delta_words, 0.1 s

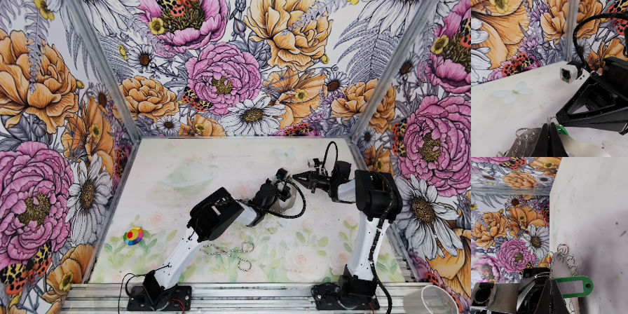R 256 807 573, -95 10 31, 11 99 1, 1. L 216 798 562, 64 6 77, 77 -1 -64, 3. Camera 886, 0 76 65, 100 0 0

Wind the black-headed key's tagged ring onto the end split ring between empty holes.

R left 1 up 4 tipaway 1 close 1 L down 3 near 1 tipnear 1 cw 1 close 1
